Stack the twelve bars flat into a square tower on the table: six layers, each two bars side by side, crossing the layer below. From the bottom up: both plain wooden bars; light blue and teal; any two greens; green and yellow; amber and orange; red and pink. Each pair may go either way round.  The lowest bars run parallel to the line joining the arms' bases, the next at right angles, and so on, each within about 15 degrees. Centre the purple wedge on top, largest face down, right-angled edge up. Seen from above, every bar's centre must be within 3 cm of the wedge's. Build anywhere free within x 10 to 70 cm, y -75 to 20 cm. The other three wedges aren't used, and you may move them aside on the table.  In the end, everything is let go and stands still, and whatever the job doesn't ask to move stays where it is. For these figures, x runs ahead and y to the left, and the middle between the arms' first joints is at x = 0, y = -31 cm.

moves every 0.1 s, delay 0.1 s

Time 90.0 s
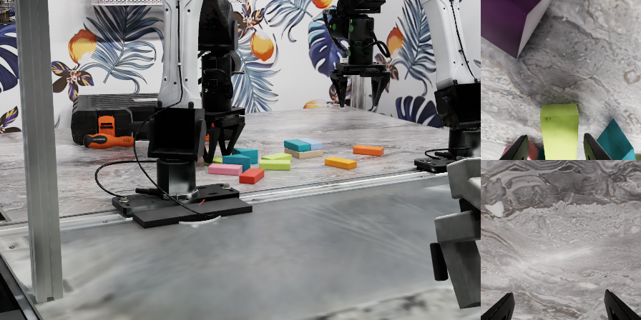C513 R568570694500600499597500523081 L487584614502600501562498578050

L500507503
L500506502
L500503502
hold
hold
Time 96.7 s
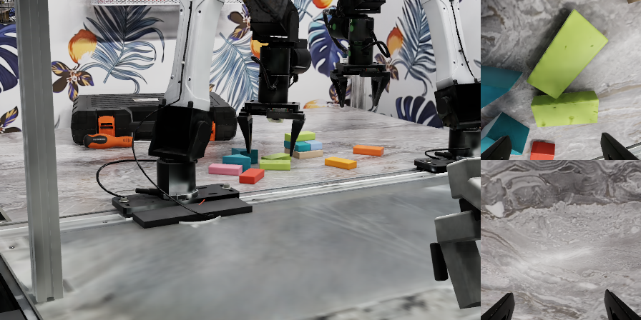C513 R568570694500600499597500523081 L514581610498600493600502493080

L508499509506493496500
L506495506504496498500
L503495503503497498500
L502495501502498499500
L502495501502498499500
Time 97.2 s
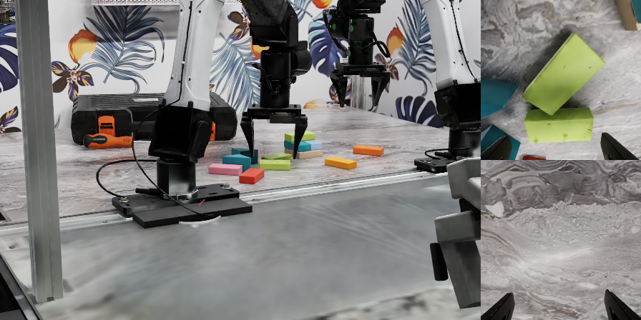C513 R568570694500600499597500523081 L515582612500600497600500496080

L502495500
L501496500
L501496500
L500496500
L500497501
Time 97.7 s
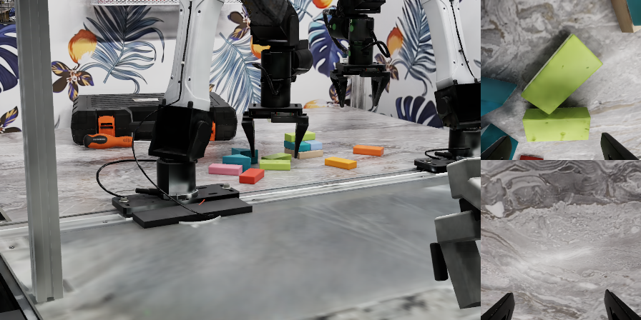C513 R568570694500600499597500523081 L515581612501600498600499498080

hold
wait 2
L500505500
L501510500500499501500
L500515500
L500519500
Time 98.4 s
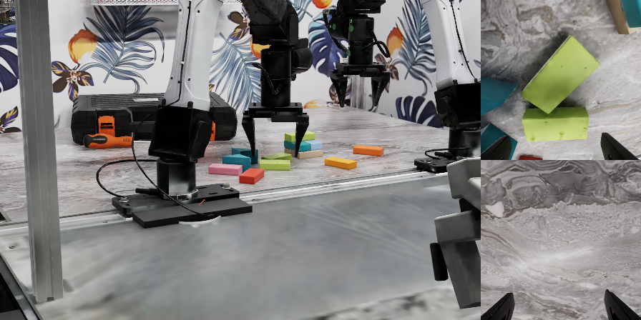C513 R568570694500600499597500523081 L516582612502600499600498498080

L499517501
L499514501
L499511501
L499510500
L498510499498500502500
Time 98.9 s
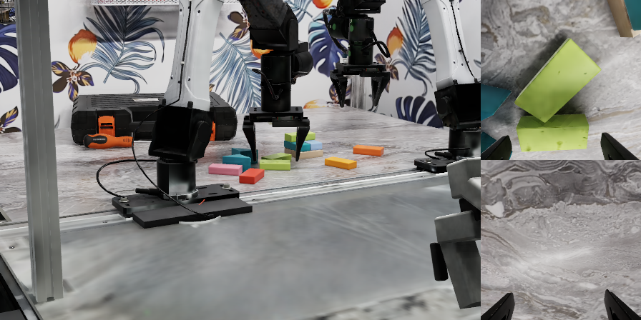C513 R568570694500600499597500523081 L516584612502600500600498499080

L498509499
L498505499
L499502500
hold
hold
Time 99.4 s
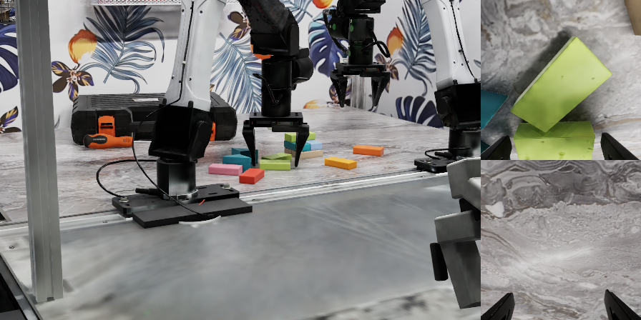C513 R568570694500600499597500523081 L516586612501600499600499499080

L500500499499500500471
L500500499499500500471
L500500499499500500484
L500500499499500500493
L500500500499500500493
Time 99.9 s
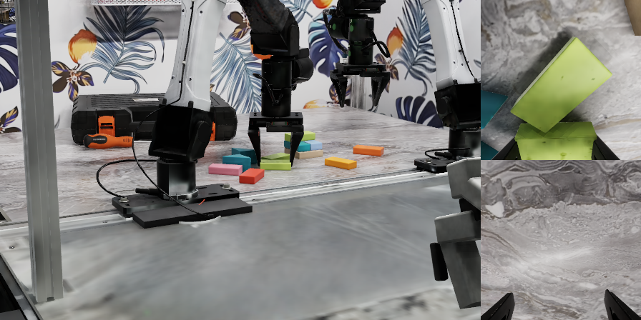C513 R568570694500600499597500523081 L516586612501600499600499499059

L500500500499500500493
L499482499
L499464498
L515456519500490499490
L531453541502481498490
L544461557502469498490
L545477556498462500490
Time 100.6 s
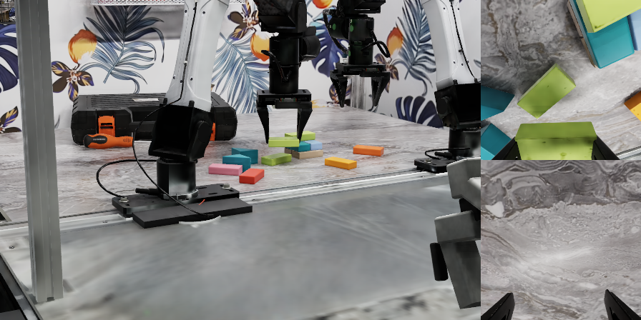C513 R568570694500600499597500523081 L524573625503600502599497513059

L533494538495464501490
L522501524495468501490
L507508507495478502490
L501512502497486501490
L498512501498493500490
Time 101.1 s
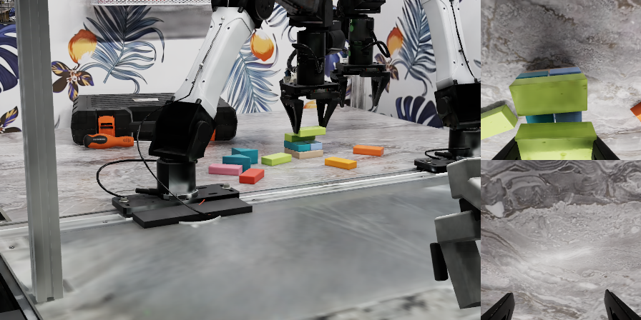C513 R568570694500600499597500523081 L534575638501600499589499545059

L497511504499496500490
L498508504
L500505503
L500501503
L500500503
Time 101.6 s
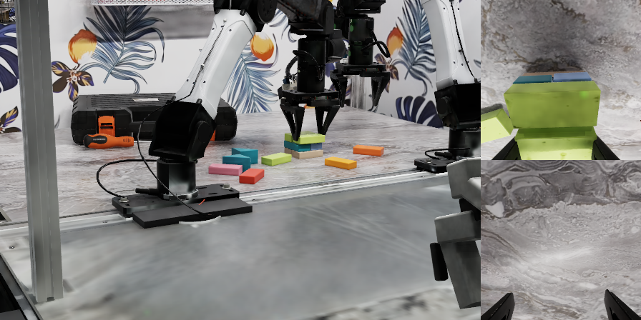C513 R568570694500600499597500523081 L534578638500600497589501546059

L500500503
L500500503
L500500502
hold
hold
hold
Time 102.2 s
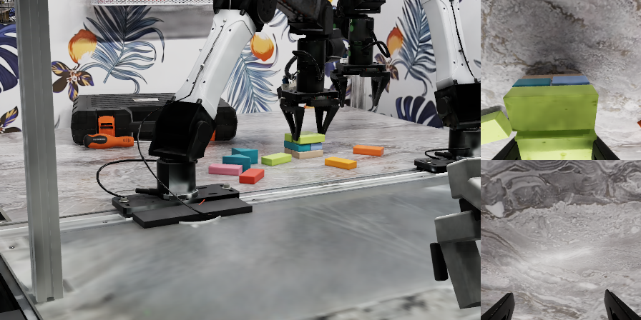C513 R568570694500600499597500523081 L534578639501600498588500547059

hold
hold
L499500499500500500519
L499499500500500500519
L500498500500500500514
L500496501
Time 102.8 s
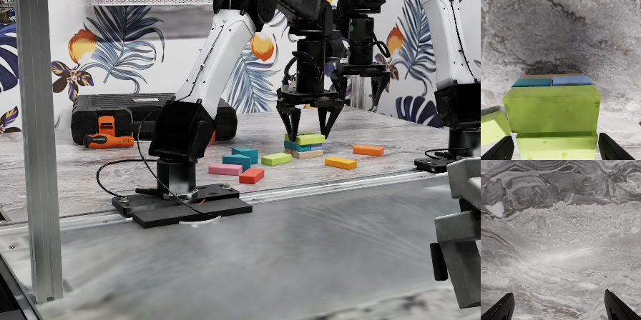C513 R568570694500600499597500523081 L534579638501600498588500548076

L500476500
L500456500500502500500
L495454496501516500492
L487463488500530501492
L473487474498552503481
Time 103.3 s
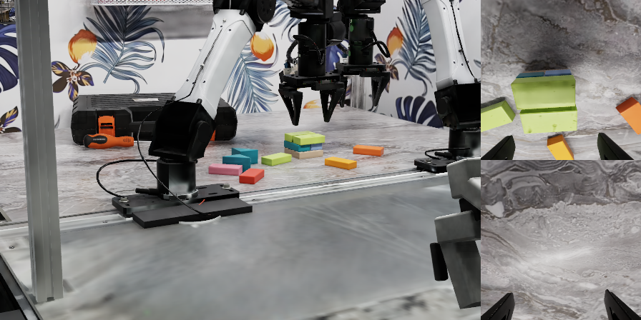C513 R568570694500600499597500523081 L534570640503600500590498543072

L467496469499568503485
L465504470502579500489
L470508477505584496500
L479514487506573495500
L487516496507560494500
